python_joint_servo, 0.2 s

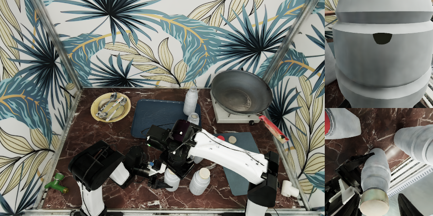R joints 65 107 111 -94 1 107, 147 -1 204, -1 0 -100, -67 -74 1, 58. L joints -36 107 20 66 69 21, 149 8 80, -26 -96 -12, -97 26 1, 59. Camera -97 51 884, 61 -1 -79, 0 -100 1
right.servo_j([1.134, 1.863, 1.931, -1.635, 0.012, 1.864])
right.gripper.move(0.058)
left.servo_j([-0.622, 1.859, 0.341, 1.152, 1.200, 0.362])
left.gripper.move(0.059)

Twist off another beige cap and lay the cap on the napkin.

right.servo_j([1.135, 1.848, 1.930, -1.607, 0.015, 1.863])
left.gripper.move(0.018)
